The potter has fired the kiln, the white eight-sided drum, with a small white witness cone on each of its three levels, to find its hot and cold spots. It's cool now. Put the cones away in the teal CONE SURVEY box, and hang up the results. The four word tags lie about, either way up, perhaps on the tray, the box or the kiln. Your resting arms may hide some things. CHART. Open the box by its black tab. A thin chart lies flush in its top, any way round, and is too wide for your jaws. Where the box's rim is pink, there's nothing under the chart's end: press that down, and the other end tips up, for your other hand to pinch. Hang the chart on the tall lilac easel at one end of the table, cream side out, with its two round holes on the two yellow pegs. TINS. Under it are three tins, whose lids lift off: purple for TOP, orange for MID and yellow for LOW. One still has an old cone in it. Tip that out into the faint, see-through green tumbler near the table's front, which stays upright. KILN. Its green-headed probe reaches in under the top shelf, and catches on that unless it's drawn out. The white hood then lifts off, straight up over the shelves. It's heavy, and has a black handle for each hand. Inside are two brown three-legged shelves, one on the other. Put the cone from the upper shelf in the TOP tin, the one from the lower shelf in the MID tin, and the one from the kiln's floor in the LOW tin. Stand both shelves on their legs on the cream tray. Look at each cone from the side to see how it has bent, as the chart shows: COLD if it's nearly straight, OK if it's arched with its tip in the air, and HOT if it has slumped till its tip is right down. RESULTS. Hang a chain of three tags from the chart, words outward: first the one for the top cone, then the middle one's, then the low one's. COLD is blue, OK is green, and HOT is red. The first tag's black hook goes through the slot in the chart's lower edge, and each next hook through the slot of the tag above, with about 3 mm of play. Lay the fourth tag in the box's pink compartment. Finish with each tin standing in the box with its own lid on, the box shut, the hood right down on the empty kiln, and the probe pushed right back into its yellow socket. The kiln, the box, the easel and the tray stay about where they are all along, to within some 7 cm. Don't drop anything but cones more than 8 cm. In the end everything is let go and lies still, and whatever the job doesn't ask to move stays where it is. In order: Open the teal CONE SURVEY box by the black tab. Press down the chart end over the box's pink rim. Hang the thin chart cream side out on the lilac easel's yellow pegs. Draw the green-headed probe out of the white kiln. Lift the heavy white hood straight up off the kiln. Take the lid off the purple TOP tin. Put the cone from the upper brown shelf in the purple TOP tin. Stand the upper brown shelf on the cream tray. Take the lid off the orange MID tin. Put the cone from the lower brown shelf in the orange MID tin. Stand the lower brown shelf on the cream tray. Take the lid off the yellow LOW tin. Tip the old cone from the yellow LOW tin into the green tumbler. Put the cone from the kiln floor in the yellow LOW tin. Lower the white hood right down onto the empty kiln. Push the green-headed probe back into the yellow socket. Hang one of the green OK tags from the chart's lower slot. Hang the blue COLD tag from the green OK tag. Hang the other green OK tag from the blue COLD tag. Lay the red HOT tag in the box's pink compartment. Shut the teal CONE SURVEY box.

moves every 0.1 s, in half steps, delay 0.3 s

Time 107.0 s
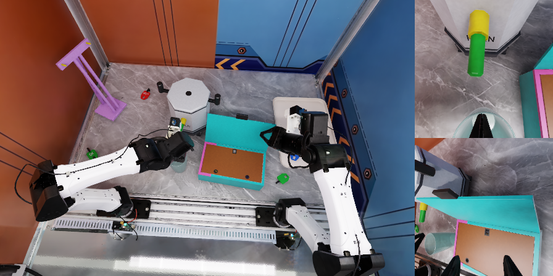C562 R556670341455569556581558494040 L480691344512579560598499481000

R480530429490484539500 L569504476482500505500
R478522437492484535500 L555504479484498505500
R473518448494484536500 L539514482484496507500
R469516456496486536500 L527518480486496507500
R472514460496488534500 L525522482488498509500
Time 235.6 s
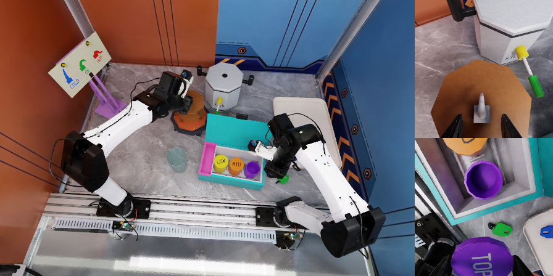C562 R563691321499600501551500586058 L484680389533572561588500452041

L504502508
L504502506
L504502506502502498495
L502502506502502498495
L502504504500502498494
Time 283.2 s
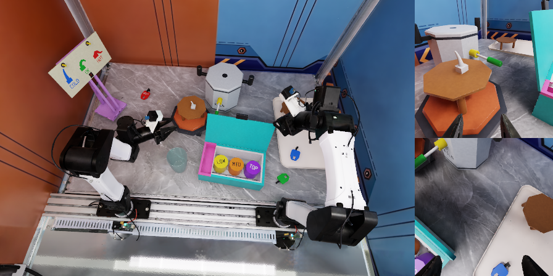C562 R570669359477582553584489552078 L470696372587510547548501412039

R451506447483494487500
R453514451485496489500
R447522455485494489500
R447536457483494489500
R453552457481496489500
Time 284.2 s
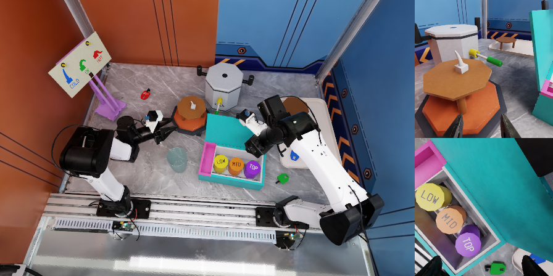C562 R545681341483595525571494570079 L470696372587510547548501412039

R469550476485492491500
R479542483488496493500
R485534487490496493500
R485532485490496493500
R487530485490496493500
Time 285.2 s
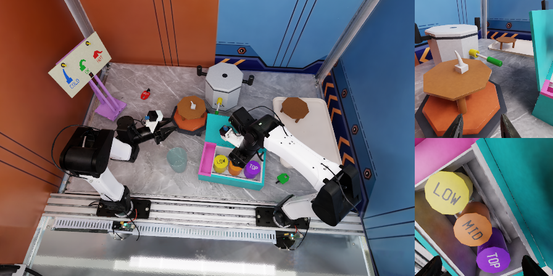C562 R535697335492599507564499577079 L470696372587510547548501412039

R497516486492496494500
R499510486496498496500
R501504488
R503502488
R505502488
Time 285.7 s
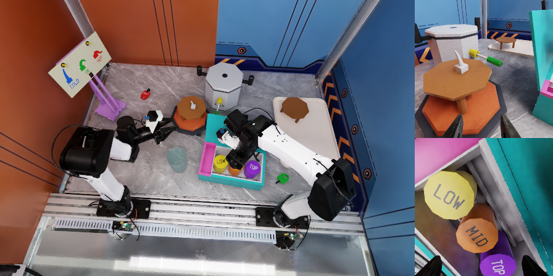C562 R534700334494600504563500577079 L470696372587510547548501412039

R505502488
R505502488
R505500490
R506496494
R506496494
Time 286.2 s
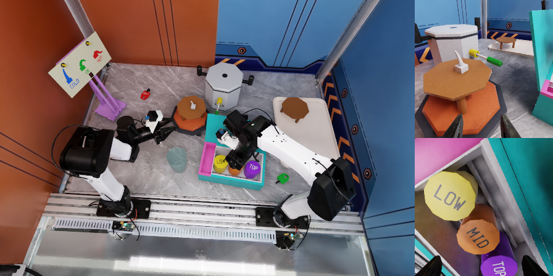C562 R534701334495600504563500578079 L470696372587510547548501412039

R504496496
R502496496
hold
hold
hold
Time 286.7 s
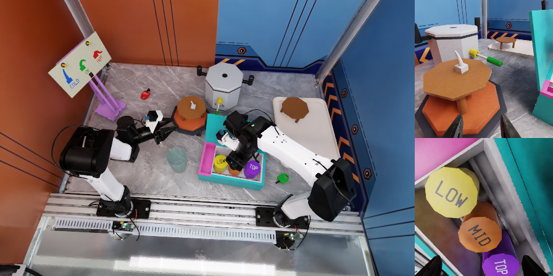C562 R534700333495600503563501578079 L470696372587510547548501412039

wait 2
R494516506
R490530509504500502500
R487538511
R489538511
R489532513
R493530510
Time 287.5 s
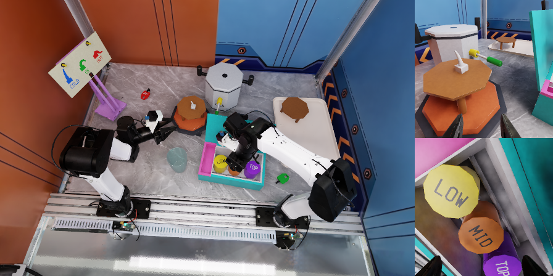C562 R534704332495600503563501578079 L470696372587510547548501412039

R494528508500500500500
R494522508
R496522508
R498526504498500498500
R500526504
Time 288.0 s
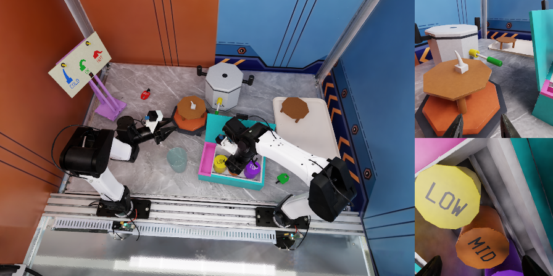C562 R534707332495600504563500578079 L470696372587510547548501412039

R498520504
R496516506
R496512506
R496512506
R498512504
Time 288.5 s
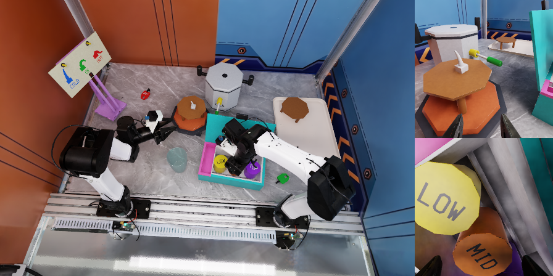C562 R534709332495600503563500578079 L470696372587510547548501412039

R498512504
R498510504
R498504504
R500502502
hold
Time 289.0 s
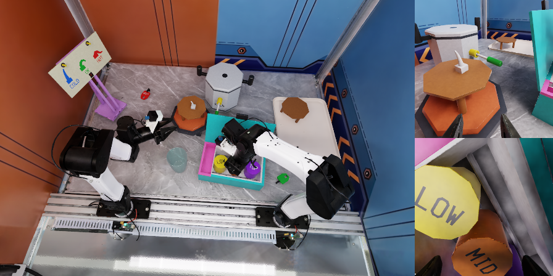C562 R534711332495600503563501578079 L470696372587510547548501412039

hold
R502500500500500500495
R500498500500500500495
R500500500500500500494
R500498500500500500494
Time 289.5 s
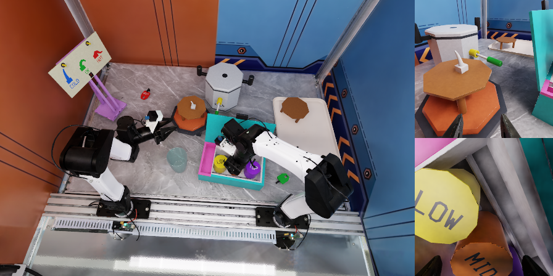C562 R534711333495600503563501578077 L470696372587510547548501412039

R500498500500500500494
R500498500500500500494
R500500500500500500494
R500498500500500500494
R500498500500500500494
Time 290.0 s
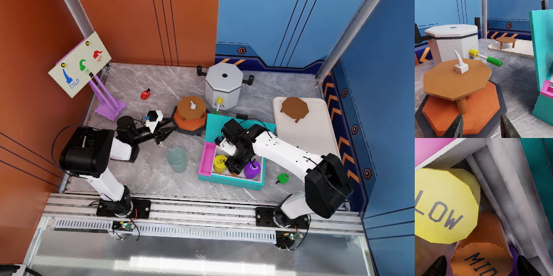C562 R534711333495600503563501578067 L470696372587510547548501412039

R500500500500500500494
R500500500500500500494
R500500500500500500494
R500500500500500500495
R500500500500500500495
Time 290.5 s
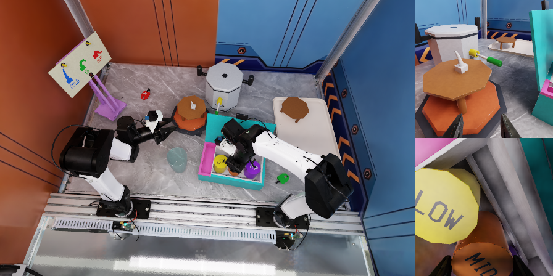C562 R534711333495600503563501578058 L470696372587510547548500412039

R500498500500500500507
hold
hold
hold
R504492496498500498500
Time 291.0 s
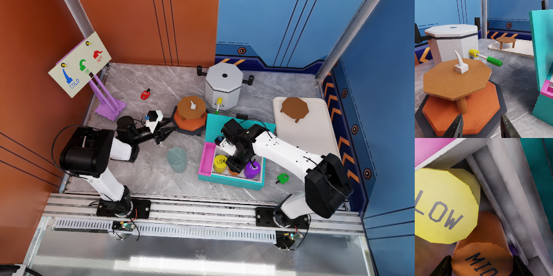C562 R534711333495600503563501578057 L470696372587510547548500412039

R506484494
R508464492496500496500
R508446492
R502432498
R500430500
R498428502504500504500
R496428504504500504500
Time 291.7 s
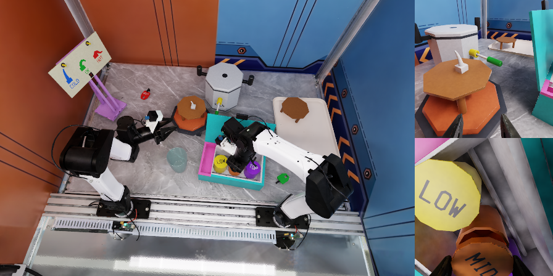C562 R534706332497600501563501578057 L470696372587510547548500412039

R498446502
R500466500
R502484496
R502488498
R498486500
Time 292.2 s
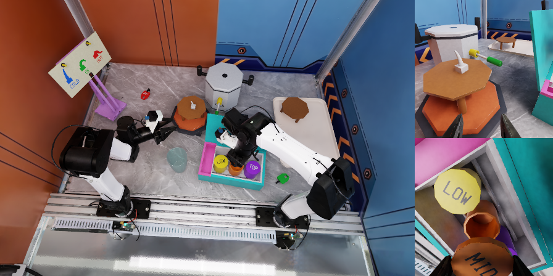C562 R533696333496600502563501578057 L470696372587510547548500412039

R498486502
R496486502
R496488504
R496492502
hold
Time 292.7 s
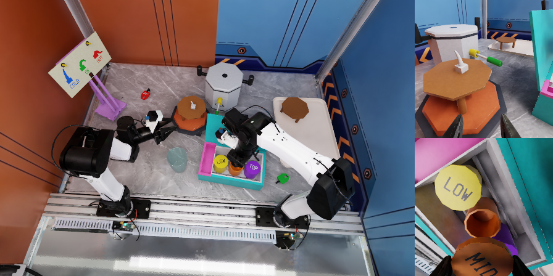C562 R534696332497600502563501578057 L470696372587510547548500412039

hold
hold
R517496485
R532492472500498500500
R542490461
R542500461494498494500
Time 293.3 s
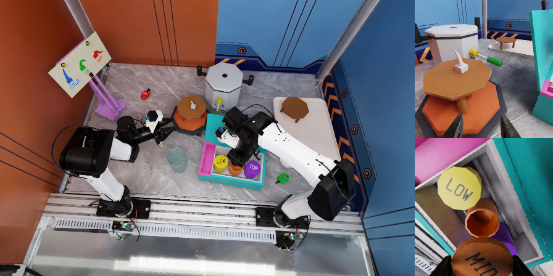C562 R534694332496600503563501578057 L470696372587510547548500412039

R538510468492498492500
R532516472492500492500
R533514474494500494500
R529510476496500496500
R527510478
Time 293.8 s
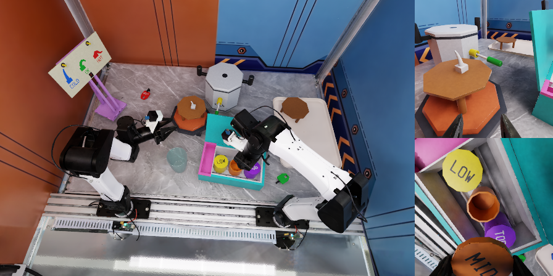C562 R539690328494600505562500578057 L470696372587510547548500412039

R525512480494500496500
R523514481494500494500
R521514483494500494500
R517516485494498494500
R513518487494498494500
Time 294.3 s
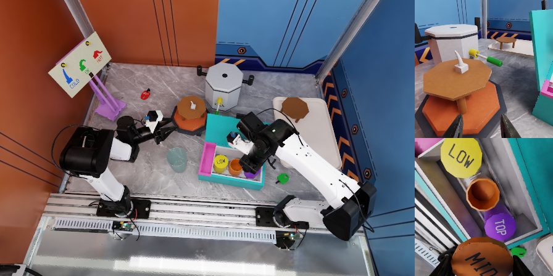C562 R543689325494600506563499578057 L470696372587510547548500412039

R512518491494500496500
R510518491494500496500
R510518491494500496500
R508518492494500496500
R506514494
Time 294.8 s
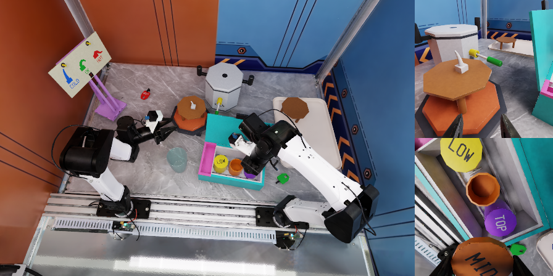C562 R544689324494600506563499578057 L470696372587510547548500412039

R502508498
R500504500
hold
hold
L500508508488490507500
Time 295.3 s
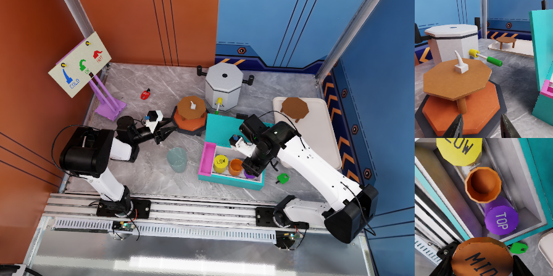C562 R545690323496600503563500578057 L470696372587510547548500412039

L499518518477478513500
L500520526469470520500
L502516532467466522500
L504502542465460526500
L507492544466458530500
L508478542466454532500
L506476538466452534500
